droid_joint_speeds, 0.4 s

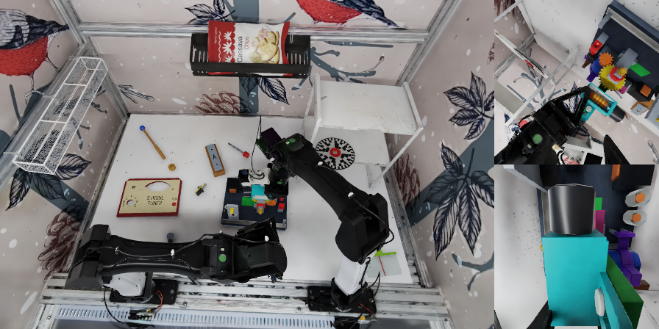R joints 35 105 98 -77 -5 -52, 286 -83 158, -1 13 -99, 100 -4 -2, 36. L joints -85 88 71 -35 -49 89, 156 -60 222, 78 -33 -53, -9 78 -62, 45. Camera -108 -19 932, 54 2 -84, 4 -100 0

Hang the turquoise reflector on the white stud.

[0.00, 0.01, 0.02, -0.02, 0.01, 0.00, 1.00, 0.00, 0.00, 0.00, 0.00, 0.00, 0.00, 0.52]
